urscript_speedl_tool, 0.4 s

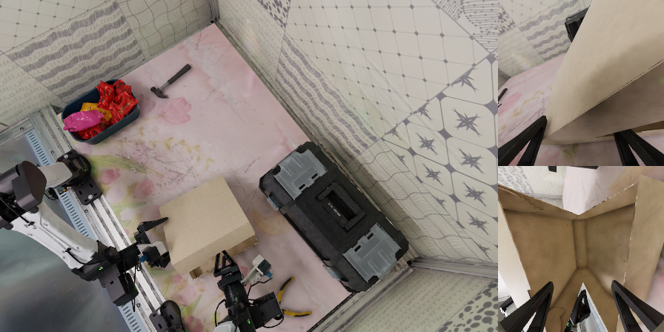R -67 838 -41, -35 33 88, 12 95 -31, 84. L -227 848 20, 80 32 51, 41 34 -85, 91. Camera 938, 1 96 26, 100 -1 0

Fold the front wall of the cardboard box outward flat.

speedl(in_tool([-0.002, 0.000, 0.000, -0.01, 0.01, 0.00]), a=5) # right
rq_move(21) # right
speedl(in_tool([0.057, -0.029, -0.018, -0.20, 0.01, -0.67]), a=5) # left
rq_move(0) # left
